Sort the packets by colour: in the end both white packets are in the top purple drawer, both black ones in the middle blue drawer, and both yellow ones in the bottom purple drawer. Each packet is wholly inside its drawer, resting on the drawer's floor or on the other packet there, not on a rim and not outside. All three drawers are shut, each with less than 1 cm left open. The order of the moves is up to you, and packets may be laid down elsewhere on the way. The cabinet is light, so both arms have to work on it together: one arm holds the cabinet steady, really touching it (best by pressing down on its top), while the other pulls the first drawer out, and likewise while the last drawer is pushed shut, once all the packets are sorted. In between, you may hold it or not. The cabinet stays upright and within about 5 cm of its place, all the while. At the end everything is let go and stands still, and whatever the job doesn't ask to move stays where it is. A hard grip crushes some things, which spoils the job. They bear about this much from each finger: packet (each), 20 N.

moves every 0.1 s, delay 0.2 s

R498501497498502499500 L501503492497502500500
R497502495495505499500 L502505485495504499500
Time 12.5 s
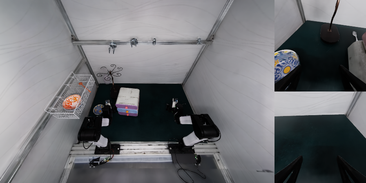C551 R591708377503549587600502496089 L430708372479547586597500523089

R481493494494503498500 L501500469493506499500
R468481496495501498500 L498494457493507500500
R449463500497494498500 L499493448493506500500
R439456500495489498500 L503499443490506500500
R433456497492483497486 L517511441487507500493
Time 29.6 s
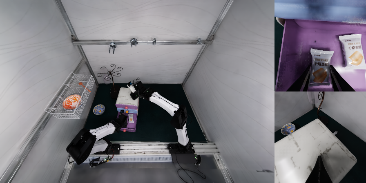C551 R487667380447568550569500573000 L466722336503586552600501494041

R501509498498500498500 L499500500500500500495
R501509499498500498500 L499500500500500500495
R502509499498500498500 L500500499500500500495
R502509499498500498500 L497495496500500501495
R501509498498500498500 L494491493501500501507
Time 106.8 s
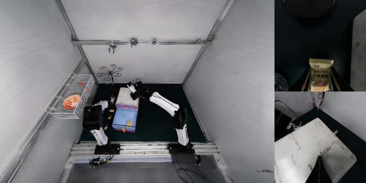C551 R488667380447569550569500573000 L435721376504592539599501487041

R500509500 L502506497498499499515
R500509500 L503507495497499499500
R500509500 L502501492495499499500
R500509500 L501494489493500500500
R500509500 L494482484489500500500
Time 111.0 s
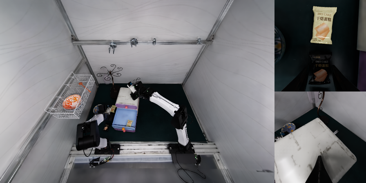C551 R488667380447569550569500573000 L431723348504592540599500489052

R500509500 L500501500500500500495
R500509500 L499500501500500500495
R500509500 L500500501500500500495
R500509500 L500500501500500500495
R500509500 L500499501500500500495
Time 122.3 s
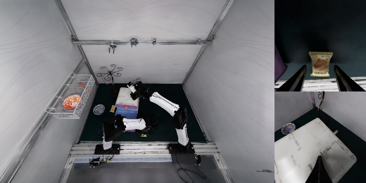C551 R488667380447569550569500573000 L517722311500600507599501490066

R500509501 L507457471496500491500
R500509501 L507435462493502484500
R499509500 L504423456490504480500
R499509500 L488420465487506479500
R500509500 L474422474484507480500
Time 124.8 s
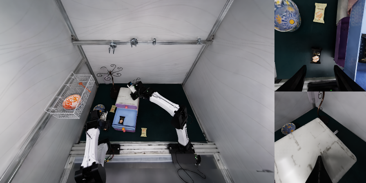C551 R488667380447569550569500573000 L432704321502592540600501492066

R500509500 L494520510504504501500
R500509500 L497512507503503500500
R500509500 L498502509505503501500
R500509501 L498497509505502501500
R500509501 L499494510506502501500
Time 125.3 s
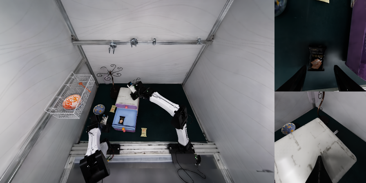C551 R488667380447569550569500573000 L430717319505594534599498490066

R500509500 L499494509506502501500
R499509500 L500495509505502500500
R500509500 L500495509505502500500
R500509500 L500495507504501500500
R500509501 L500496505503501500500
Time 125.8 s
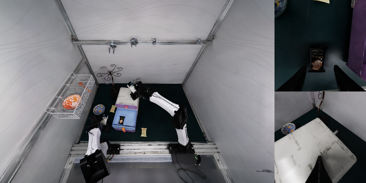C551 R488667380447569550569500573000 L429717320505593536599499489066

R500509500 L499497503
R500509500 L499498502
R499509500 L499498501
R500509500
R500509501
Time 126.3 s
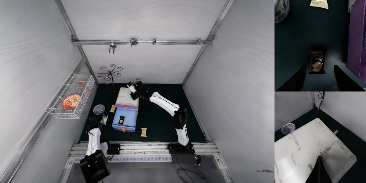C551 R488667380447569550569500573000 L429716321505592539599499488066

R500509501 L496501506502503502500
R500509501 L492503511505506503500
R500509500 L492512510504505502500
R500509500 L494521507502502501500
R500509500 L500524498499501499495
R500509500 L503520494497500499495
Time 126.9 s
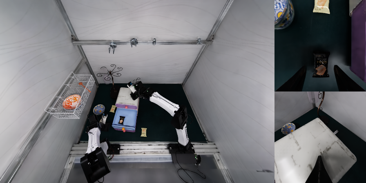C551 R488667380447569550569500573000 L427718324505591542599502485066

R500509500 L502510496499500500495
R500509500 L501506498499500500495
R500509500 L501506498499500499495
R500509500 L502506497498500499495
R500509500 L502505496498500499495
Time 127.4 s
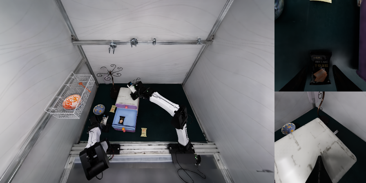C551 R488667380447569550569500573000 L427722323506591540599501485057

R500509500 L503505496498500499495
R500509500 L502504496498500499495
R500509500 L502503497499500499495
R500509500 L501502499499500500495
R500509501 L501501499500500500495
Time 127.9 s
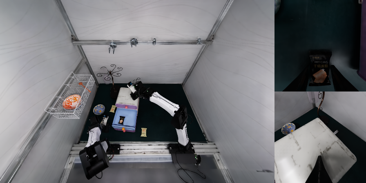C551 R488667380447569550569500573000 L428724322507592539599500485049

R500509500 L500500500500500500495
R500509500 L500500500500500500495
R500509500 L500499500500500500495
R500509500 L500499500500500500495
R500509500 L500500500500500500495
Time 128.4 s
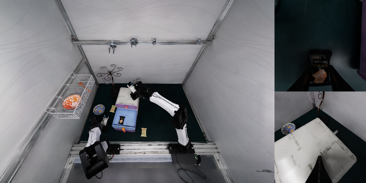C551 R488667380447569550569500573000 L428724322507592539599499485040

R500509500 L500500500500500500495
R500509501 L500499500500500500495
R500509501 L500499500500500500495
R500509500 L500500500500500500495
R499509500 L501496496499498500507
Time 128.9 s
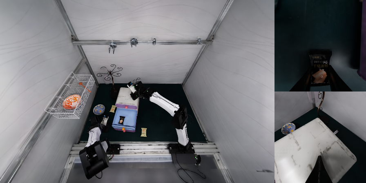C551 R488667380447569550569500573000 L428724322507592539599499485036

R500509500 L502492492497496500500
R500509501 L503476494498495504500
R500509500 L503462497499493507500
R500509500 L506443505496492510500
R500509500 L509433507491490510500
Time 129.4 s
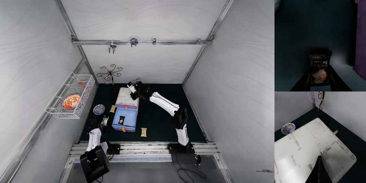C551 R488667380447569550569500573000 L430718322504592540599503484036

R500509500 L514431507486489506500
R500509500 L515436504482487502500
R500509500 L520450499484488497500
R500509500 L526460496488490493500
R500509500 L538477496497492489500
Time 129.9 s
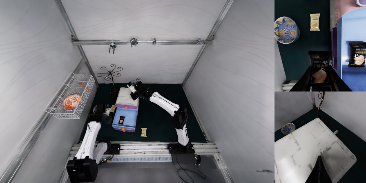C551 R488667380447569550569500573000 L439689332499594534598507484036

R500509500 L549486501504493487500
R500509500 L560497504509491487500
R500509500 L565501507515488487500
R500509501 L565510507515487492500
R500509501 L563514510515484496500
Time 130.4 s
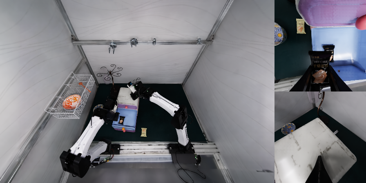C551 R488667380447569550569500573000 L462685330513593535598494481036

R500509500 L553522513510485501500
R499509500 L544530514505486504500
R500509500 L523531513503488504500
R500509500 L511528511502492503500
R500509501 L500520507503494502500
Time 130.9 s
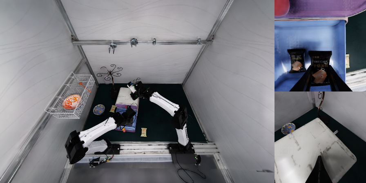C551 R488667380447569550569500573000 L485697328508592538599498483036

R500509500 L495516505502496503500
R500509500 L494510504502497503500
R500509500 L495505505503497502500
R500509501 L496502506503497502518
R500509501 L496501506503497502518
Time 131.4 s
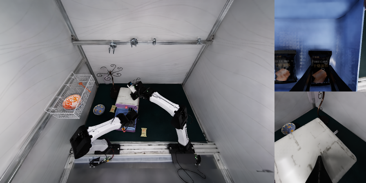C551 R488667380447569550569500573000 L485703328506593537599499485036

R500509500 L496501505503497502511
R499509500 L495501505503497502500
R499509500 L495501504502497502500
R500509501 L496501503501498502500
R500509501 L498501502
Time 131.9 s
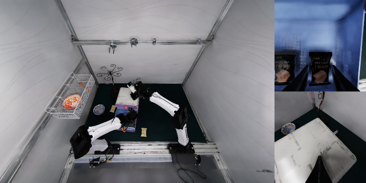C551 R488667380447569550569500573000 L485703328505592539599500486053

R500509501
R500509500
R500509500
R500509500
R500509500
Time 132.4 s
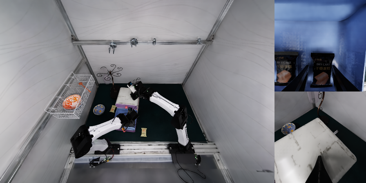C551 R488667380447569550569500573000 L484704329503592539599501488053

R500509500
R500509500
R500509500
R500509500 L497492501502499500500
R500509500 L493485501505498501500
R500509500 L489466498513496497500
R500509500 L487447495521495493500
R500509500 L480438482529495490492
R500509501 L472440470532495491492
R500509501 L459462459524495496465
R500509500 L449479457517494501469
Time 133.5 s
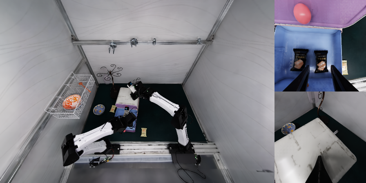C551 R488667380447569550569500573000 L481684324515576563599491488046

R500508500 L445504459502495507469
R500509500 L445521460491497511484
R500509501 L456534475486498511500
R500509500 L470542486484501510500
R500509500 L482543502487501509500
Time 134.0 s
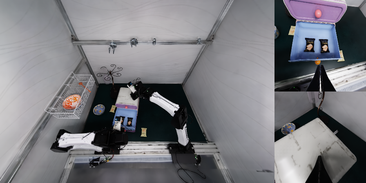C551 R488667380447569550569500573000 L469682307519573565598490483000

R500509500 L496537511490505507500
R500509500 L506520524500508504500
R500509500 L512506534509510502500
R499509500 L516496539515511499500
R500509500 L517493543518510499500
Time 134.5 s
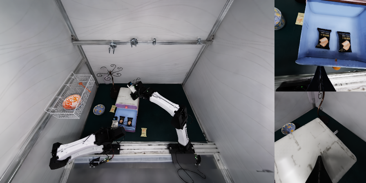C551 R488667380447569550569500573000 L461695313506580560600498494000

R500509500 L517492543519509498500
R500509501 L518490542520508497500
R500509500 L518489540520508497500
R500509500 L517488540520507497500
R500509500 L517487538519507496500
